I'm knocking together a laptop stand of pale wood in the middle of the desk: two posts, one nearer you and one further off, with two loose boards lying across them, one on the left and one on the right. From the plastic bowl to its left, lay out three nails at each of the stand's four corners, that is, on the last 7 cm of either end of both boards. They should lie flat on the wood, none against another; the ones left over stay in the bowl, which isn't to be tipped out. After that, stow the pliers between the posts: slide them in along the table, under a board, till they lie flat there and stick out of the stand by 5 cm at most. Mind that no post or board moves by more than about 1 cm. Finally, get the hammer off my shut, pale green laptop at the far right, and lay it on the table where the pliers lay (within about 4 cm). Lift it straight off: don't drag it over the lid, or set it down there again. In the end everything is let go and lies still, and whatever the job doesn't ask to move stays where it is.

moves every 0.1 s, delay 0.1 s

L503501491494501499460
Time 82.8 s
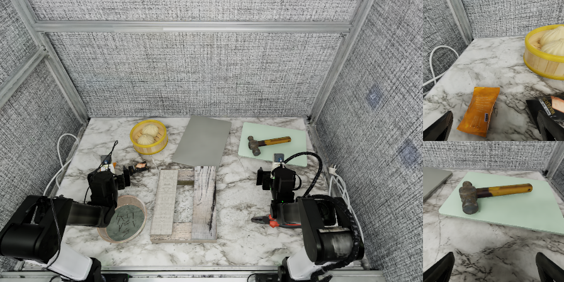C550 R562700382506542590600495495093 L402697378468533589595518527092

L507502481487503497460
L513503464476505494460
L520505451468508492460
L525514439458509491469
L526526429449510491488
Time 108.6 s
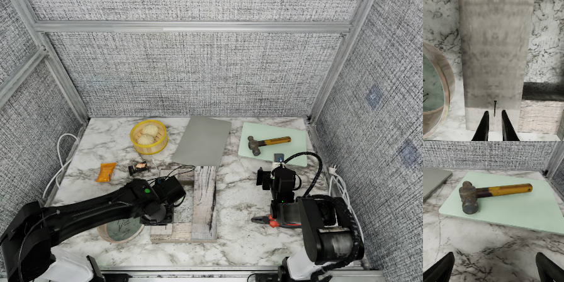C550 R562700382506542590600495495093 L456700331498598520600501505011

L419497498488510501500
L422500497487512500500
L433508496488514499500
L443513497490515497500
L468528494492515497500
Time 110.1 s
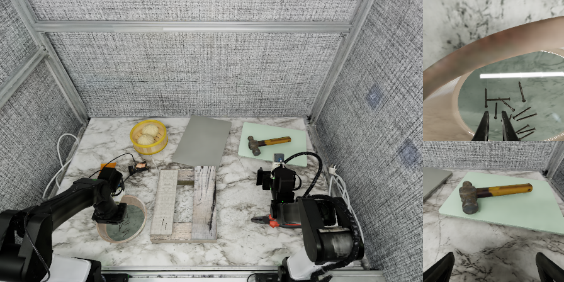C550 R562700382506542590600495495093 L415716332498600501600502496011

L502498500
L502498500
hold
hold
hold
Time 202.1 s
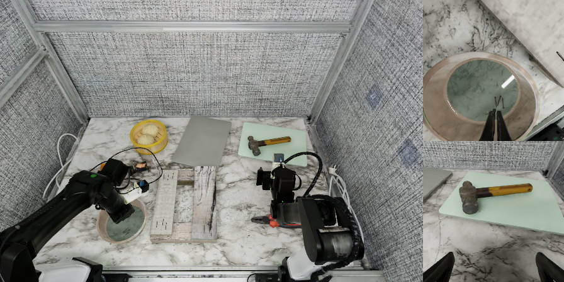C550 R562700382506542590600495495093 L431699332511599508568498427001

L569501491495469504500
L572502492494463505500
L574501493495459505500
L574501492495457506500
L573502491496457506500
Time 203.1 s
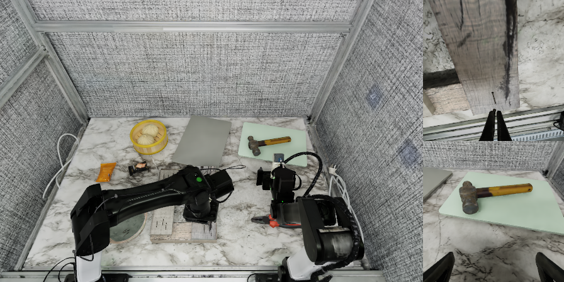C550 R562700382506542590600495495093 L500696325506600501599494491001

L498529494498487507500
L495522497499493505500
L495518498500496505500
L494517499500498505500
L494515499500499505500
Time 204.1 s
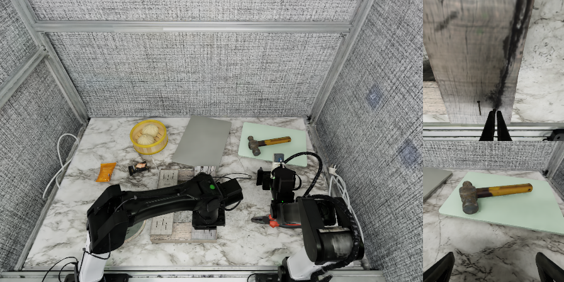C550 R562700382506542590600495495093 L500703323501600499600499503001

L499499501
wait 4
L501501501
L502503502
L502504502500500501500
L502505502
L502505502
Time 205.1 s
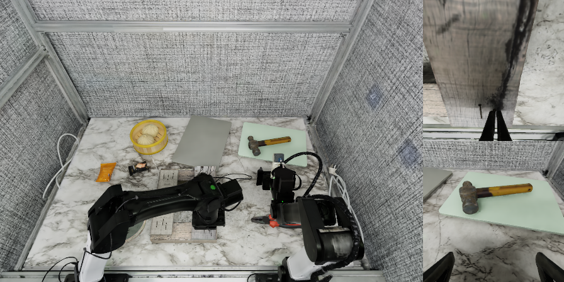C550 R562700382506542590600495495093 L499704324499600499600501503001

L502503502
L503501502500500500514
L502501502500500500509
L502501502500500500506
L502500502
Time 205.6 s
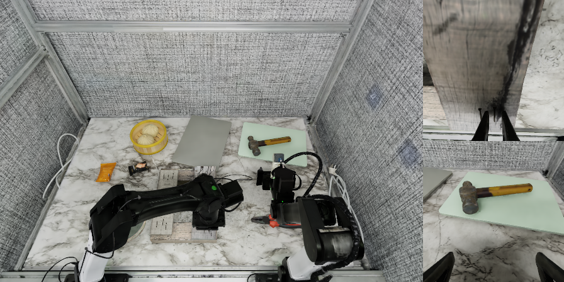C550 R562700382506542590600495495093 L499705324498600499600502503009

L501489502
L500477501
L477474501500493500523
L453476501500486501523
L426483500500479502513
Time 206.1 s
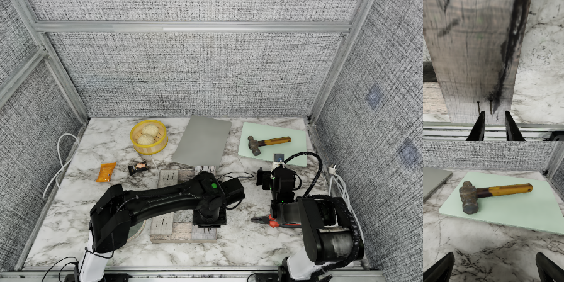C550 R562700382506542590600495495093 L496702323497600499600503506032

L416483504502474500500
L416487506504472498500
L421492506504471498500
L423495506504472498500
L422497506504472498500
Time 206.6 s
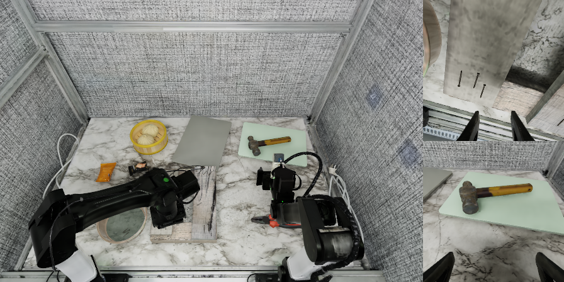C550 R562700382506542590600495495093 L461698325495600498591505540032

L420498504504473499500
L420498503504473499500
L428506501504476500500
L435514499503480500500
L459530496502490498500
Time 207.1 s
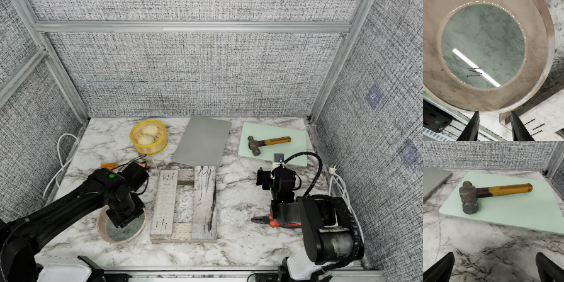C550 R562700382506542590600495495093 L432699326496600501570502571032

L479541498502497496500
L495542500503502495500
L503537505505503494500
L506522508505502494500
L506511508505502495500
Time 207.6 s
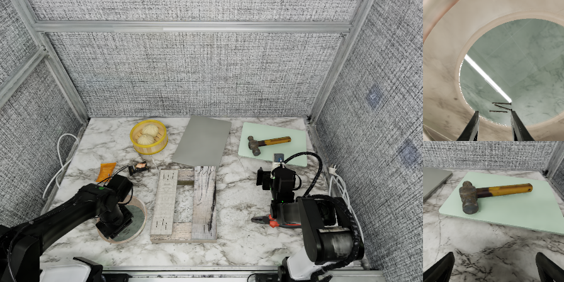C550 R562700382506542590600495495093 L422715323497600499565503576032

L506502507504501496500
L504501503502501496500
L503501499501501497500
L502501498
L502501498
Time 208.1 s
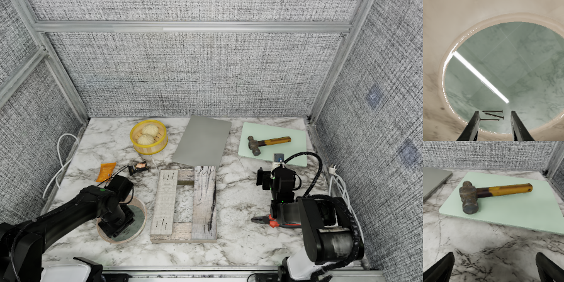C550 R562700382506542590600495495093 L424715325499600502566499575032

hold
hold
hold
hold
hold
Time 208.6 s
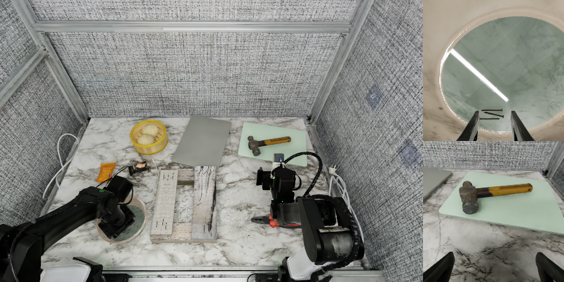C550 R562700382506542590600495495093 L424715325501600502566498575032

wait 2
L499501500
L498501500499499500500
L498503500497499501500
L499505500496499501500
L500507500495500502500
L501506501495500502500
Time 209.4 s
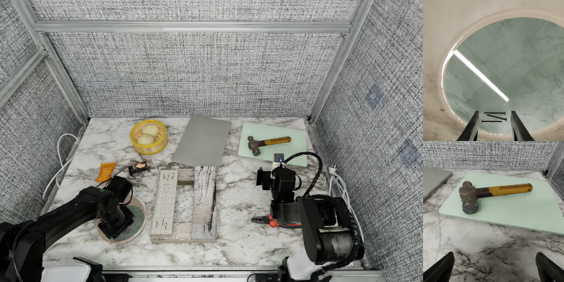C550 R562700382506542590600495495093 L423717324500600499566501575032

L501504503496500501500
L501504503497500501500
L501504502
L501505502
L501505502499500501484
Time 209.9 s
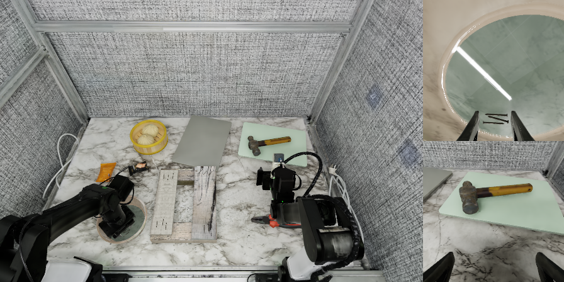C550 R562700382506542590600495495093 L423717324499600496566504575032

L501505502499500501484
L500505501498500501491
L498505499498500502493
L498494499500500501493
L499484499501500501493
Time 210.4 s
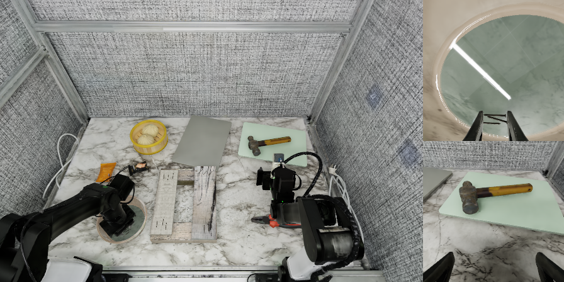C550 R562700382506542590600495495093 L424717325500600496566503575023

L499470500505507503490
L499456502509515506490
L497452502511520509490
L496455499510523511490
L493472496505516510490
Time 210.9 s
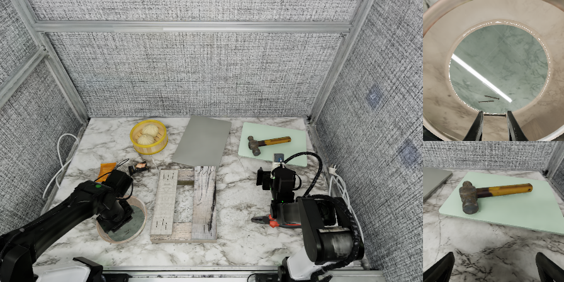C550 R562700382506542590600495495093 L425705327498600507574497567023

L493484496502510508490
L494492497500505506490
L496494499501503504490
L498494501501502503490
L498494502502502503490
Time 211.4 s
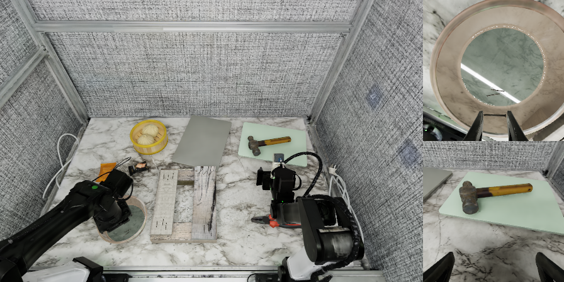C550 R562700382506542590600495495093 L423701325492599509581501559023

L499494502
L500495502
L500497501
hold
hold
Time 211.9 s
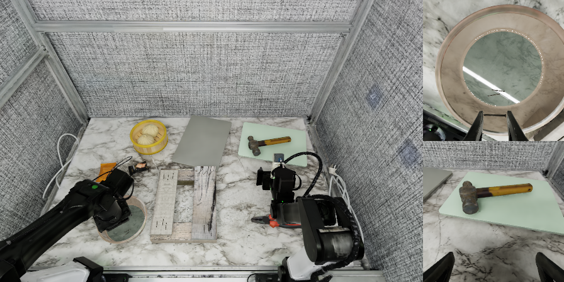C550 R562700382506542590600495495093 L423700326490599511582502557023

hold
L512500500499510500490
L523499499498520500490
L538499499497534501490
L547500498495543501490
L552501497494548502490
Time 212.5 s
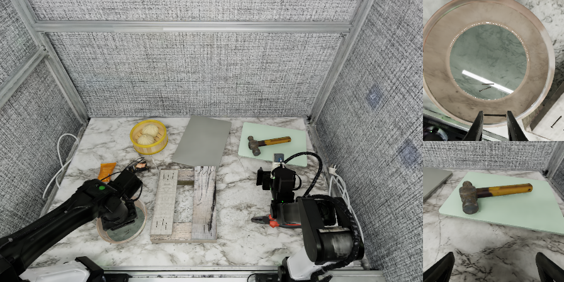C550 R562700382506542590600495495093 L433698325492599512595504531023

L554500497494550501490
L555500497494551501490
L555501497494552500490
L556502496494552500490
L556502495493553501490
